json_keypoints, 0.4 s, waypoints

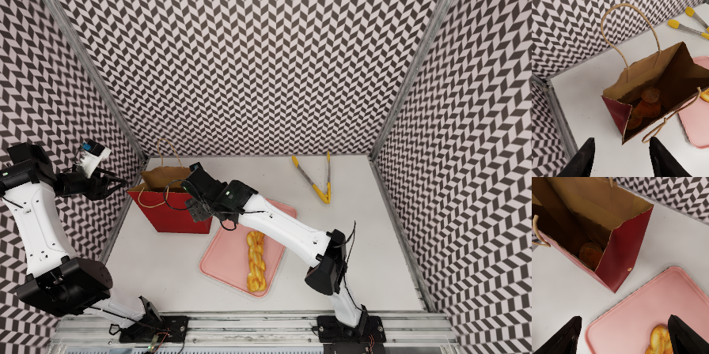R 301 131 267, 55 40 -73, 56 -83 -3, 82. L 336 392 335, 66 -39 -65, -53 -85 -3, 49. Camera -104 -58 878, 63 1 -78, 0 -100 -2
{"right": {"points": [234.8, 82.9, 354.7, 272.8, 173.1, 268.7, 330.0, 89.0, 265.8]}, "left": {"points": [256.8, 438.9, 412.0, 317.3, 363.0, 333.6, 353.7, 421.2, 335.4]}}

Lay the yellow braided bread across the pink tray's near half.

{"right": {"points": [224.6, 69.5, 308.2, 255.1, 133.8, 199.1, 291.6, 39.3, 200.6]}, "left": {"points": [260.9, 438.7, 411.4, 321.0, 359.5, 335.5, 358.8, 418.5, 336.3]}}
